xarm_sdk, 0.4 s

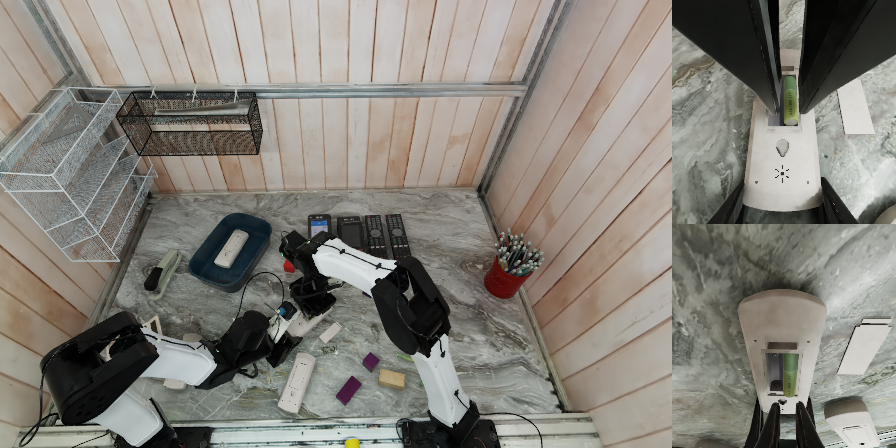R 276 1 50, -13 18 -98, -74 -68 -3, 12. L 240 45 13, 53 -57 -63, -73 -68 0, 48. Camera -138 -68 891, 64 -1 -77, -2 -100 -1
right.set_servo_cartesian([275.7, 0.5, 49.8, -178.3, 12.5, -47.0])
right.set_gripper_position(113)
left.set_servo_cartesian([239.9, 45.0, 13.2, -179.9, -51.2, -47.3])
left.set_gripper_position(443)

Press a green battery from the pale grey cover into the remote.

right.set_servo_cartesian([276.4, 0.7, 50.1, -178.2, 12.5, -46.9])
right.set_gripper_position(0)
left.set_servo_cartesian([240.0, 45.1, 13.2, -179.8, -51.2, -47.3])
left.set_gripper_position(380)
